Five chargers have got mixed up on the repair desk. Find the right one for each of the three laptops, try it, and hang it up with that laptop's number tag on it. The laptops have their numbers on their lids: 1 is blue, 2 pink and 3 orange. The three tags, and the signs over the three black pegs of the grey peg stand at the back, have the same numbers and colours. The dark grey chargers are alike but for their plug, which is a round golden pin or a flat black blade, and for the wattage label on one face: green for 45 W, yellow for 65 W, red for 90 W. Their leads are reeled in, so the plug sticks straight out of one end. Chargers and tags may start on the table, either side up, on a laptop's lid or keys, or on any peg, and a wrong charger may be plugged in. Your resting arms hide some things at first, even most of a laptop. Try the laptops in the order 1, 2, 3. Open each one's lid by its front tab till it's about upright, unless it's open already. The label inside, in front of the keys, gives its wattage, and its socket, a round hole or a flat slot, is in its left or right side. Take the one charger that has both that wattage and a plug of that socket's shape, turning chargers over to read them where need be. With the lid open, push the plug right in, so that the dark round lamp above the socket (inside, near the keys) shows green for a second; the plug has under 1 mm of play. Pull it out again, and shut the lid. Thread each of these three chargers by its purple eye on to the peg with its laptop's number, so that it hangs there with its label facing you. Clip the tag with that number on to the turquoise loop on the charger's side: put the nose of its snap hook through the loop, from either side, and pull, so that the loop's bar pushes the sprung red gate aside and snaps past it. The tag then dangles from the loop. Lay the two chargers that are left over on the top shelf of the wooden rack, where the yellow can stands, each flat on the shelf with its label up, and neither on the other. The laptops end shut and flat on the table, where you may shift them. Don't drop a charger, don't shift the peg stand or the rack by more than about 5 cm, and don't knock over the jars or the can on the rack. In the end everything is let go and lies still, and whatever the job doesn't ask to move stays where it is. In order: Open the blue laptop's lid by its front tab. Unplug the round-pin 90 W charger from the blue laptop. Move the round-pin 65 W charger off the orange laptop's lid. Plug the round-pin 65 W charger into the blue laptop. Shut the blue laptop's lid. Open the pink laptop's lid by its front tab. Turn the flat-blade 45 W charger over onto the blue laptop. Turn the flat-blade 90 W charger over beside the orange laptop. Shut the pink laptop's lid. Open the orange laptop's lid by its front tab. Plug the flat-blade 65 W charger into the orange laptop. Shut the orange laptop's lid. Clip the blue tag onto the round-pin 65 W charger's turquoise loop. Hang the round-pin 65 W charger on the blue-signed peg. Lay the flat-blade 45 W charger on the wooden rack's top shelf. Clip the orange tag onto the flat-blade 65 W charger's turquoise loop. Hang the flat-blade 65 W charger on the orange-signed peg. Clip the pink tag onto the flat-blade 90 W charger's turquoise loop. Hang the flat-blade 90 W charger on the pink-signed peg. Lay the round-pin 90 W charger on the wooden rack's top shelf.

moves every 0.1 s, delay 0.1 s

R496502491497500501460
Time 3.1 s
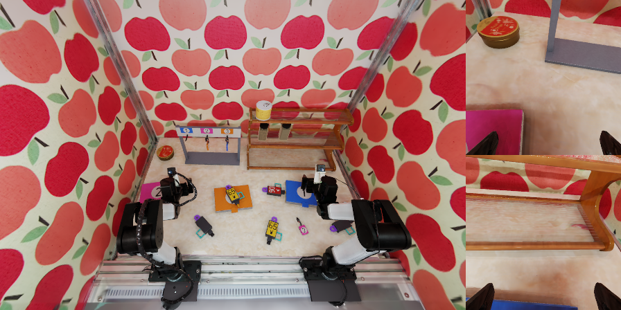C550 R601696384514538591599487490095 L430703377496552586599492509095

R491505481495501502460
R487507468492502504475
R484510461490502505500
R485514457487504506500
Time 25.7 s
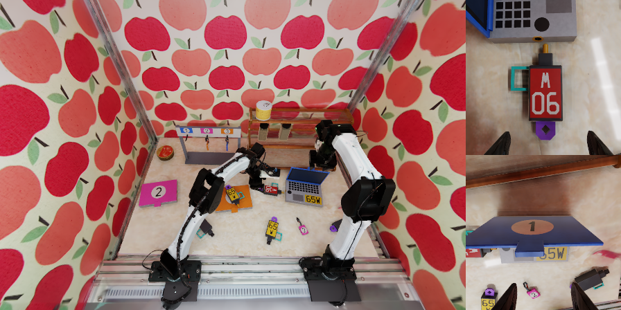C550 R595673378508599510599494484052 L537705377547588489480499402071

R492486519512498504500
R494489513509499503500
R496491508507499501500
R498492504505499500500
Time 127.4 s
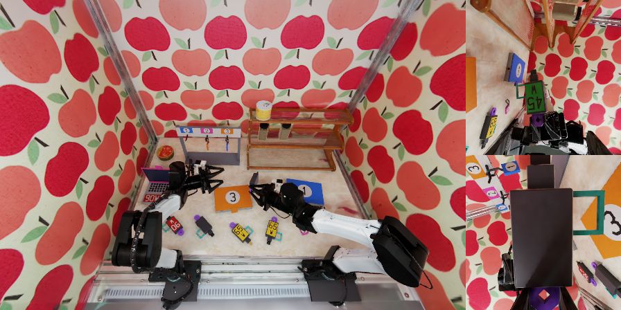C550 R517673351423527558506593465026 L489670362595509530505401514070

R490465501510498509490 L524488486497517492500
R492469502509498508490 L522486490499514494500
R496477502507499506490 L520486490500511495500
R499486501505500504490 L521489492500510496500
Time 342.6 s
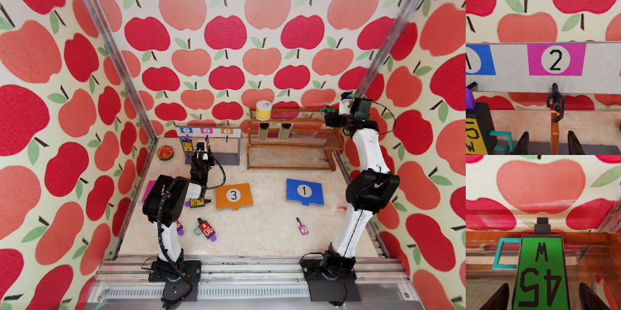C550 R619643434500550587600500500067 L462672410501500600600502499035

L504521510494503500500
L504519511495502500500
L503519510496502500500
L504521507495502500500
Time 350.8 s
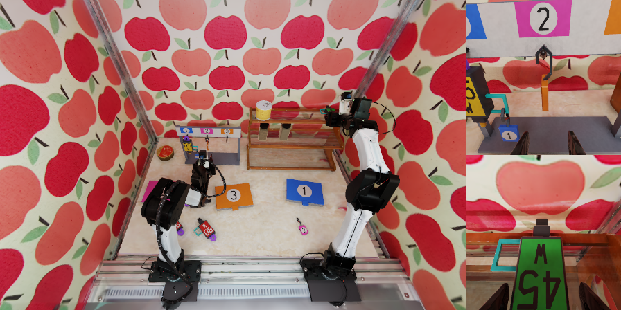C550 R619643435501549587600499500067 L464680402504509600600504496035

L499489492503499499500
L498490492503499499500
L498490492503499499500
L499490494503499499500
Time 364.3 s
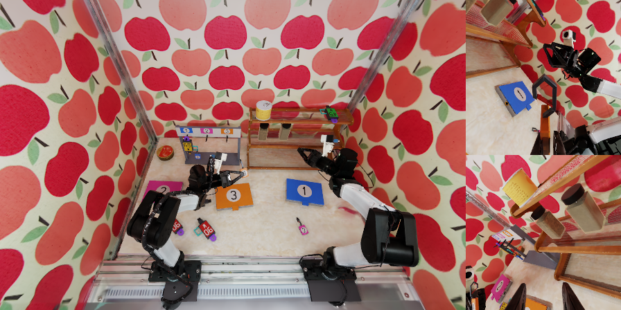C550 R572654389434510574560567544035 L510666364597497522512422438007

R460489472506476512500 L506491496499508496493
R460493472504476511500 L504495500499505498494
R460497471502475510500 L503500501498503499493
R460498470501475509500 L503502502498503500493
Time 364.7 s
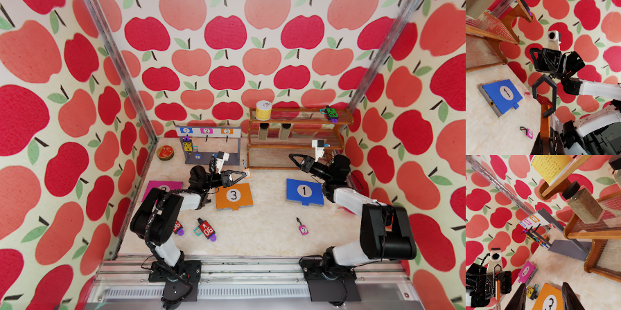C550 R560656382419501559540573555035 L511663361598493516504422438007

R461497470501474508500 L503503503
R462499470501474506500 L502503503
R463500469500473505500 L501502501
R464501469500473504500
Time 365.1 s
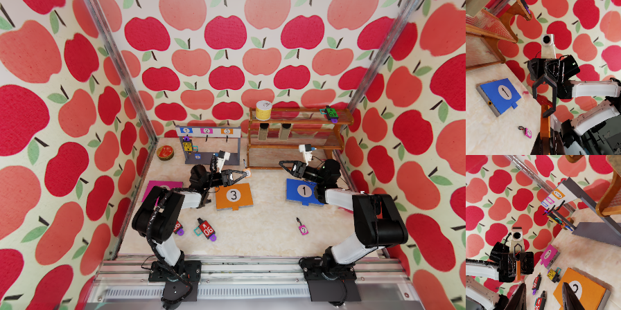C550 R547660373406495535518579559035 L512663362599492513502421438007

R466501470499474503500 L500502501
R476497477501480502500 L500502501
R478493482503484501500 L500502501
R481489488504487501500
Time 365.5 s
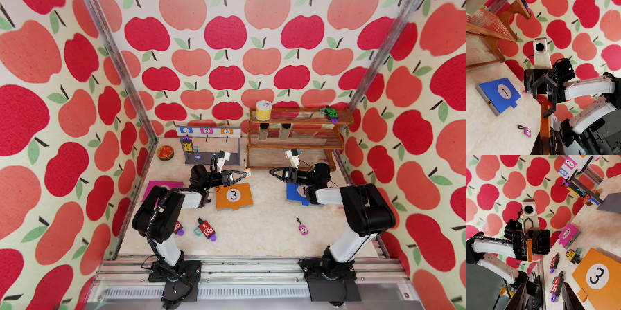C550 R538664366401495515504582557035 L512663362599493513502421439007

R480491490504489501500
R482493492503490501500
R487494495502493501500
R489492498503496501500
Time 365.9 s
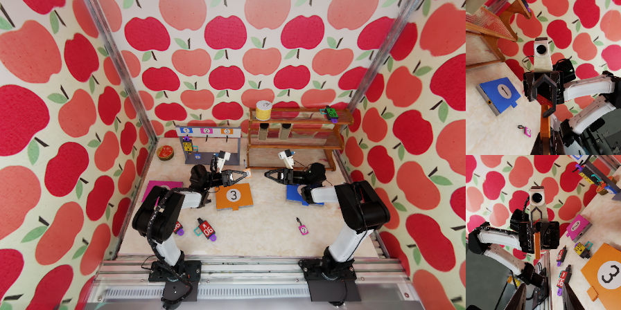C550 R533664363400494505498582557035 L512663362599493513502421439007

R490491500503497501500
R489490501504498501500
R488490502504499500500
R488492504503500500500
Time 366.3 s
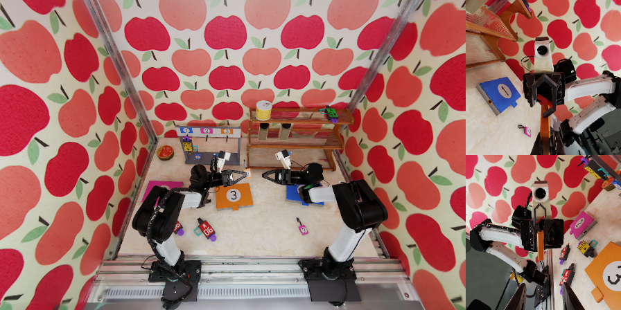C550 R530664361400494501496582557035 L512663362599493513502421439007

R490492505
R493490505504501501500
R496489506504501501500
R497489505504501501500
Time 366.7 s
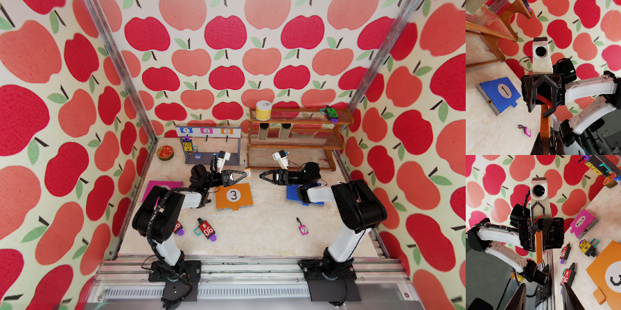C550 R528664361400495501496583556035 L512663362599493513502421439007

R497489505504501501500
R497490505504501501500
R497491504504501501500
R498494502
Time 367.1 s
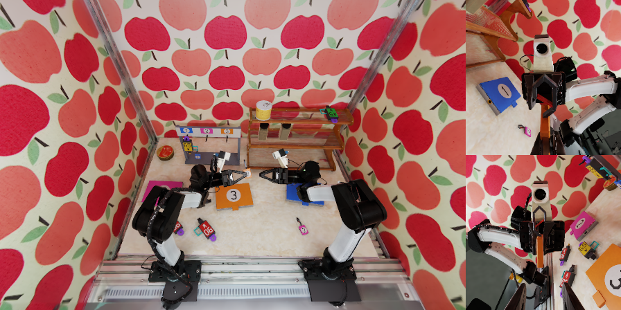C550 R528663362400494501496582557035 L512663362599493513502421439007

R499496500
R500497499
R500497499
R500497499
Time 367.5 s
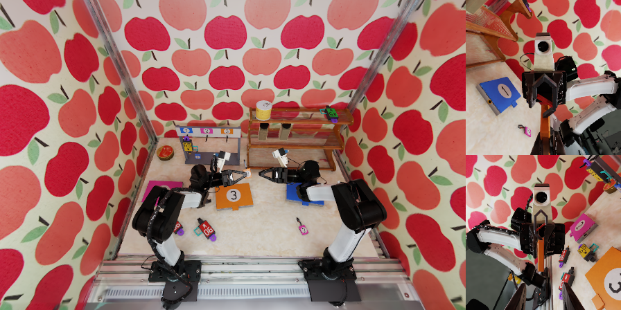C550 R527662363400494502496581558035 L512663362599493513502421439007

R500498499
hold
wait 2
R491498500
R482497500500499500500
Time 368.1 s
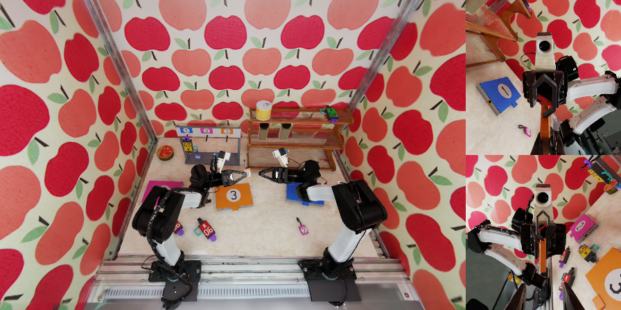C550 R527662362400494502496581559035 L512663362599493513502421439007

R484497500
R484499502
R487501504
R485501503
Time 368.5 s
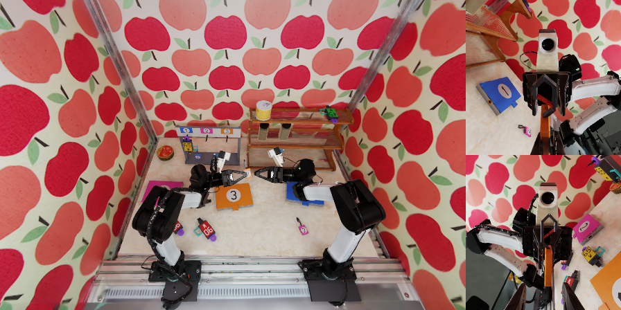C550 R521660362400493500494580559035 L512663362599493513502421439007

R486502503
R489503504
R494504504
R494504504
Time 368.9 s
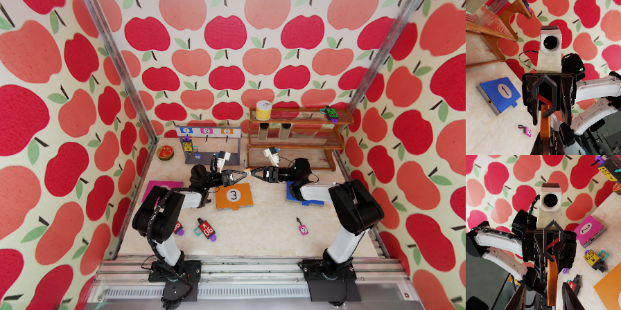C550 R517659361400493500494580560035 L512663362599493513502421439007

R493505504
R491504503
R491505503
R495507503
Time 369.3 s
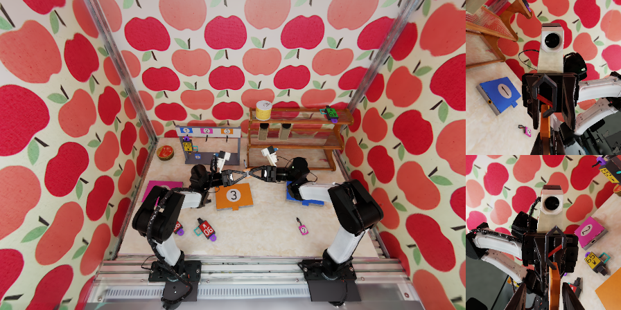C550 R515658361400493500494580560035 L512663362599493513502421439007

R497508504
R499508504
R499508504
R499508503
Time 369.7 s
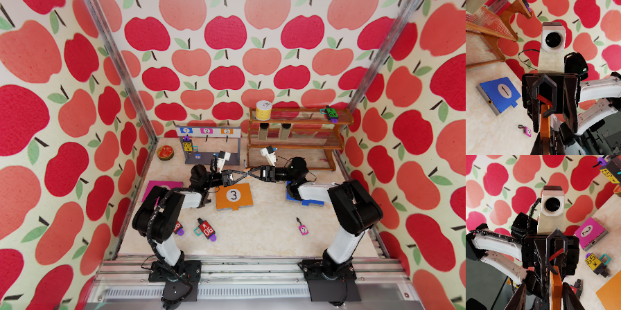C550 R514658362400493501495580560035 L512663362599493513502421439007

R499508503
R499508503
R500507502
R500504501
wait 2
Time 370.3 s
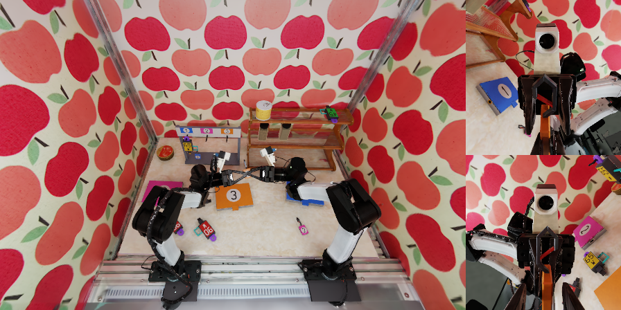C550 R514660362400494501495581559035 L512663362599493513502421439007

hold
R500501500500499501465
R500501500500499501465
R500500500500499501487
R501498499501499501494
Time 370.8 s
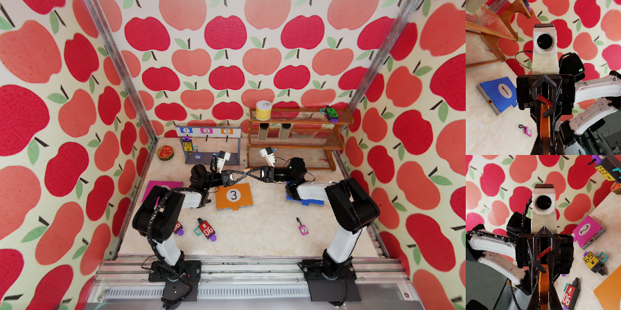C550 R514661363400494501495581558007 L512664362599493513502421439007

R501497499501499500494
R501498499501499500494
R501497499
R501498499
R500497499
R500497499
R500498499
R500498499
R500498499
R500498499
R500498499
R500498499
R500498499
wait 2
L500499500500500500524
L500500500500500500524
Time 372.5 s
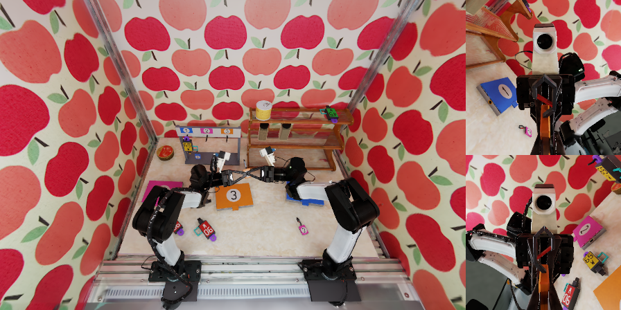C550 R514661363400494500495581559007 L512664362599493513503421439010

L500500500500500500518
hold
hold
hold
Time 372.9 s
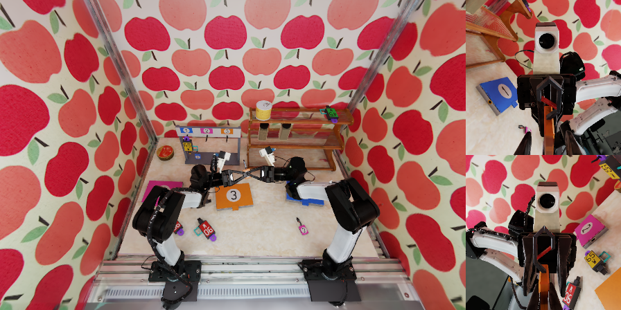C550 R514660362400494498494580559007 L512664362599493513502421439030

L490500500
R501502501 L483501499
R500502501 L478501498500499500500
R500502501 L481500498
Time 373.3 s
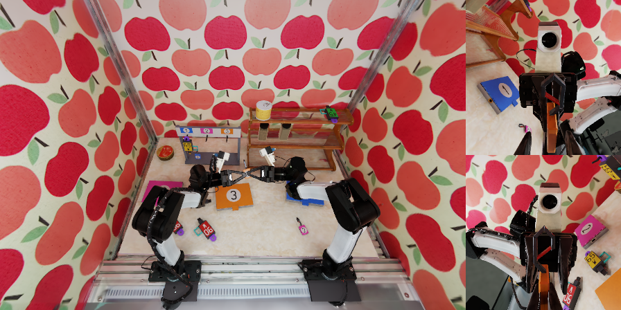C550 R514660362400493499494580559007 L510664362599493513503420440030

R500502501 L484498496
R501502500 L487498495
R501503500 L486499495
R500502499 L486499496
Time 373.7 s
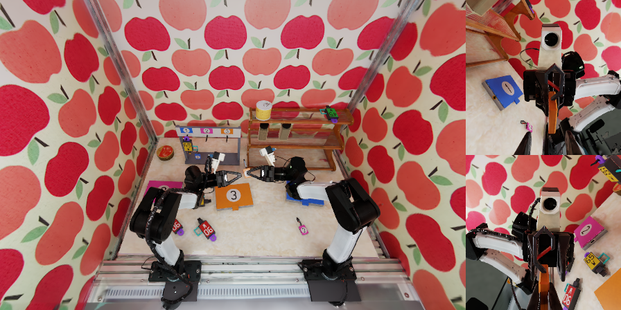C550 R514660362400493500494580559007 L505665361599493514503420440030

R500502499 L487498496
L488498496
L488498496
L491498496
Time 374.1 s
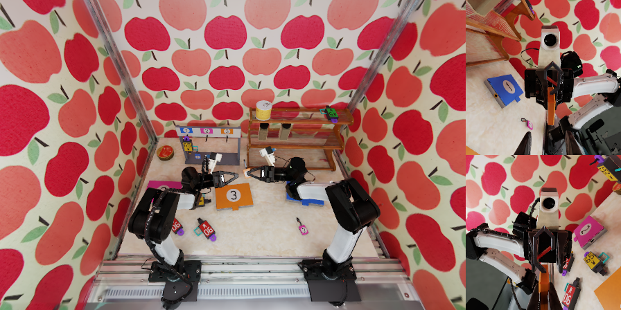C550 R514660362400493500495581559007 L503665361599493514503420440030

L493498497
L496499497
L496499498
L496499499
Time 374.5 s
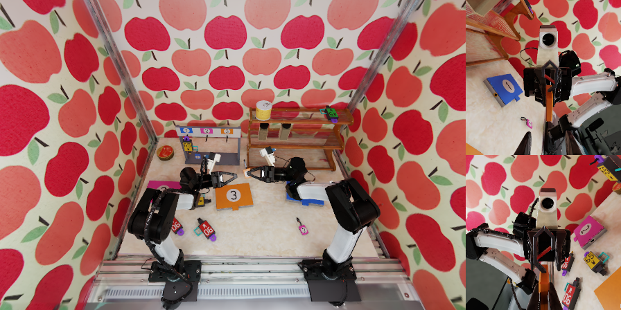C550 R514660362400493500495581559007 L502664361599493513502420440030

L496499499
L496499499
L498499499
hold
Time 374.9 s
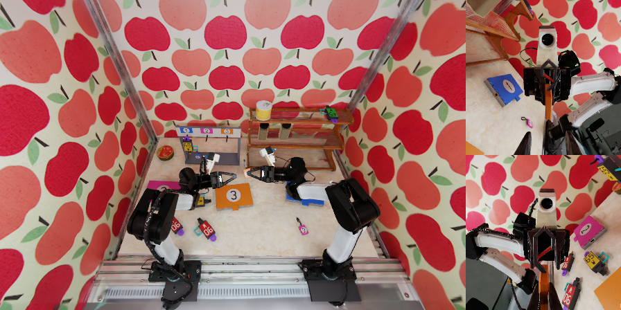C550 R514660362400493500495581559007 L501664360599493514503421439030

hold
hold
hold
R503504501503501500494 L497503500497497501540
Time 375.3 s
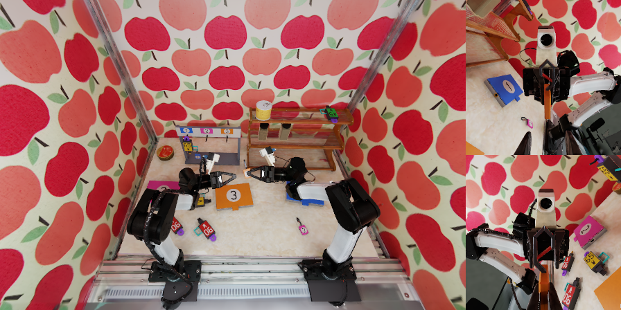C550 R514660362400493500495581559007 L501664360599493514503421439030

R506509502506501499494 L495505500494495502540
R509517502514501499494 L490509501488490504521
R512524503520501498494 L486514504484486505500
R514531502523500497494 L483520506480483507500
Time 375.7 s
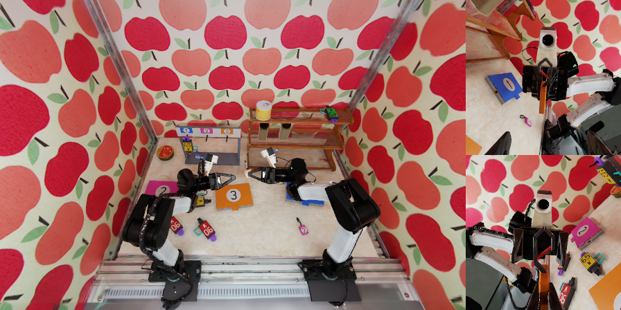C550 R515662362400494501496576565007 L499664358598495517506418443070

R514536501524499496494 L483525508478481508500
R513536500526499496494 L482528509476481508500
R513535500527498496494 L482531508475480509500
R513535499527498496494 L481532507474480509500
